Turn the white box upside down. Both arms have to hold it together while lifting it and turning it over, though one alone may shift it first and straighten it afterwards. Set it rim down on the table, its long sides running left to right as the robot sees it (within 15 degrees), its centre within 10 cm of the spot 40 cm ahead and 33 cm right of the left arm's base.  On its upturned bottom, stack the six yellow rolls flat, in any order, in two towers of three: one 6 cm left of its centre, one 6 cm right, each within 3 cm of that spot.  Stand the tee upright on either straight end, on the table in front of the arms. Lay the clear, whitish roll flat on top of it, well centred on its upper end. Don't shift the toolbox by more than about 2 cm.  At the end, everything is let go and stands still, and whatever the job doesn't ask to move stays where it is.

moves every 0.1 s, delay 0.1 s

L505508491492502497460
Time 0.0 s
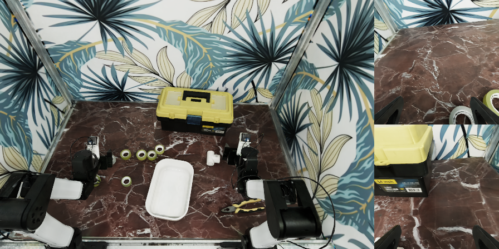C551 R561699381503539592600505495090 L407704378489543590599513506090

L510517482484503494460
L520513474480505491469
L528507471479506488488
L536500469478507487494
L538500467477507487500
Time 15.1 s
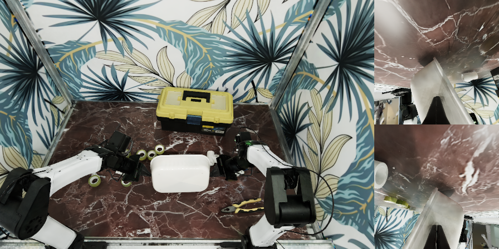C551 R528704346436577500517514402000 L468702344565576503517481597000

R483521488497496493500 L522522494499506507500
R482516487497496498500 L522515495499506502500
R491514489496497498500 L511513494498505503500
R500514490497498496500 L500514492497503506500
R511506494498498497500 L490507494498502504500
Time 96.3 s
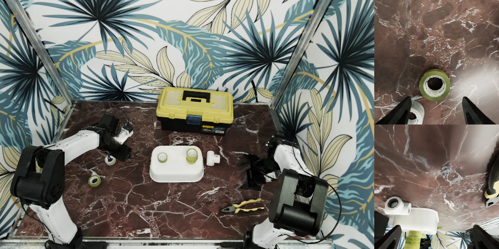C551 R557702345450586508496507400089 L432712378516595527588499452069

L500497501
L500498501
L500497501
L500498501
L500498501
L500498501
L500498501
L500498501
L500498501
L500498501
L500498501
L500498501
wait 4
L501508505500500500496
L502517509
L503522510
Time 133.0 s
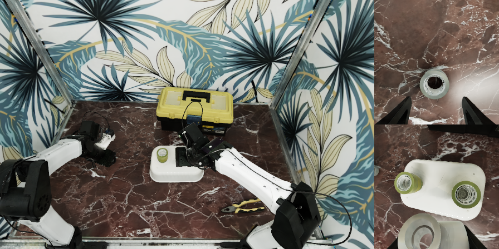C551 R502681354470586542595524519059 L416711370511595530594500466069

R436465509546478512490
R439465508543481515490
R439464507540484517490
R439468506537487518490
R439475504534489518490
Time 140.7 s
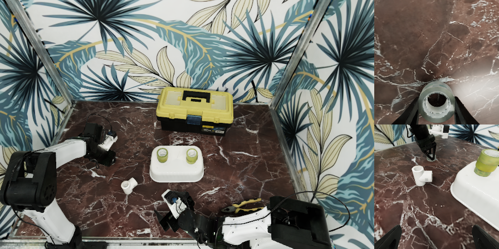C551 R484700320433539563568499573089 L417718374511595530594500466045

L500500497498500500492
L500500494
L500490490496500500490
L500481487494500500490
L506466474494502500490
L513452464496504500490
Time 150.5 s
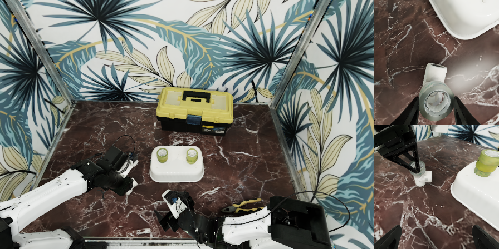C551 R484700320433539563568499573089 L445702338517595527586499449046

L496494503
L498498502501500499490
L500502500
L501504500
L501503500
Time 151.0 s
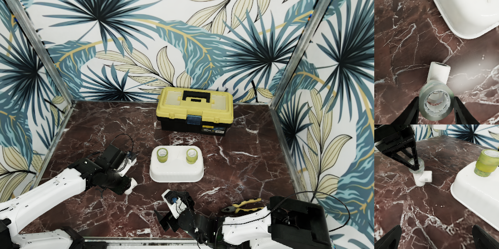C551 R484700320433539563568499573089 L443701338516595527586500449046

L500503499
L500503499
L500503499
L500503498
L500502498
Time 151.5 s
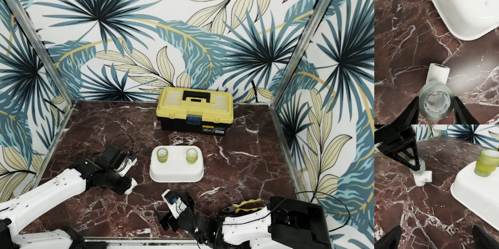C551 R484700320433539563568499573089 L443702338517595528586499449046

L500500500
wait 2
L499496498
L497493496499500501490
L499487496498501500490
L501481496
L505477497497503494490
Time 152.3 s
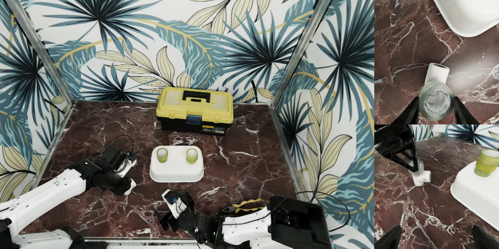C551 R484700320433539563568499573089 L443702338516595526586500449046

L509477498497504488490
L508482499495504483490
L507485501494504480490
L502490504495502482490
L499494505496500485490
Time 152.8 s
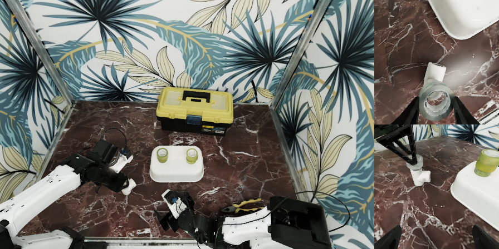C551 R484700320433539563568499573089 L442698338528594521585486450046

L501500502498501491490
L504505499498502495490
L506509498499502497490
L506509499499502497490
L505505500500501497490
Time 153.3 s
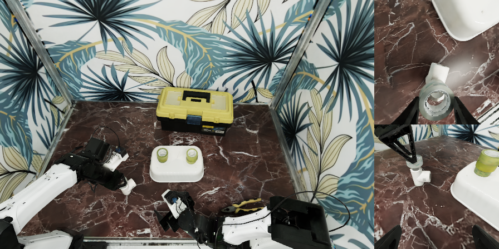C551 R484700320433539563568499573089 L440700339534592518585478452046

L506501501500501497490
L506498501501501497490
L506498501500502497490
L505498500500501497490
L505499500
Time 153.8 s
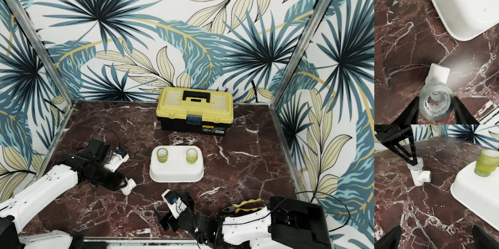C551 R484700320433539563568499573089 L440701339535592519585478451046

L504499500
L503499500
hold
hold
hold
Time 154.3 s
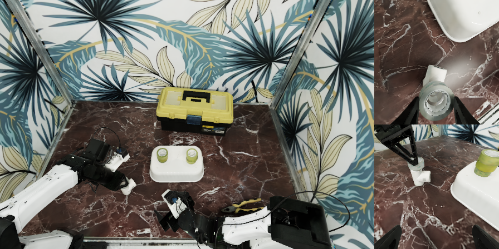C551 R484700320433539563568499573089 L441701339537591518584476451046

hold
L499501499
L498501497
L498503497
L498503498
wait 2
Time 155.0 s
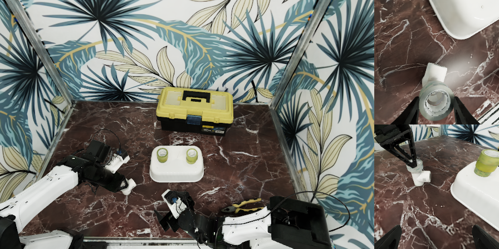C551 R484700320433539563568499573089 L441702338537591517584475451046

L500498501
L500498501
hold
hold
hold
L499485496499501501533
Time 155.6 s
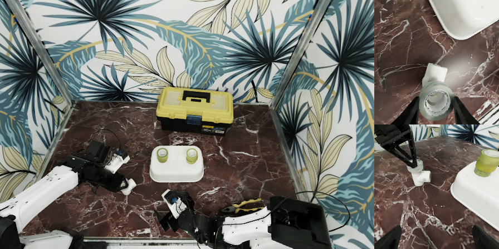C551 R484700320433539563568499573089 L441702338537591518584475451046

L497471492497501501533
L496456492498500501520
L496448493501500500500
L493460487
L491475482497500501500
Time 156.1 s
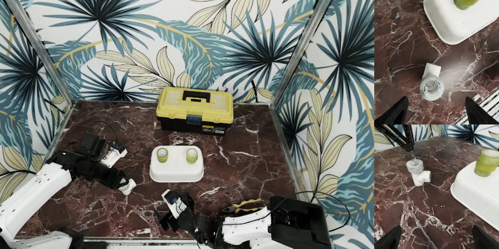C551 R484700320433539563568499573089 L441689338538590521583477450077

L492490483495500502500
L495496489495500501500
L497496495497500501500
L498495498
L499495499
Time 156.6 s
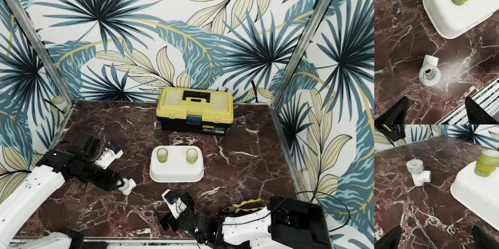C551 R484700320433539563568499573089 L439686334537591518583476450077

L500495500
L500496500
hold
hold
hold
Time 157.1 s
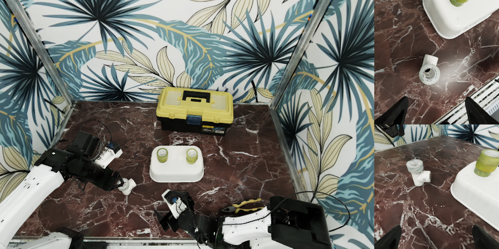C551 R484700320433539563568499573089 L439684334537591518583476450077

hold
hold
hold
hold
hold
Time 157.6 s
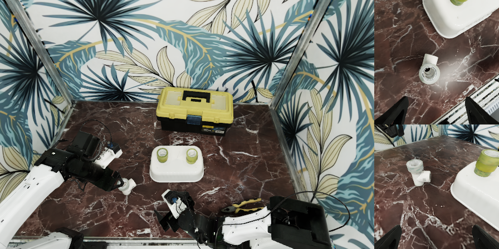C551 R484700320433539563568499573089 L439684334537591518583476450077

hold
hold
hold
hold
hold
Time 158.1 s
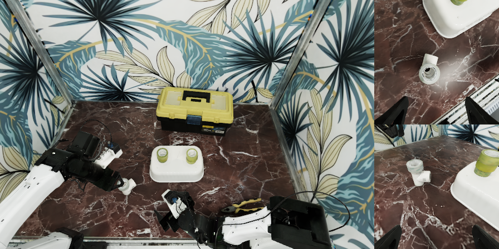C551 R484700320433539563568499573089 L439684334537591518583476451077

hold
hold
hold
hold
hold
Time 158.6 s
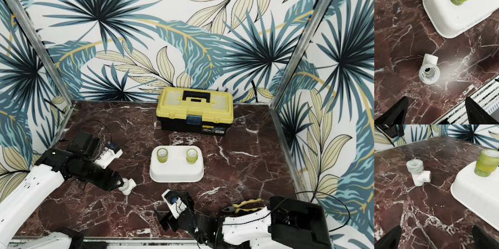C551 R484700320433539563568499573089 L439684334537591518583476451077

done
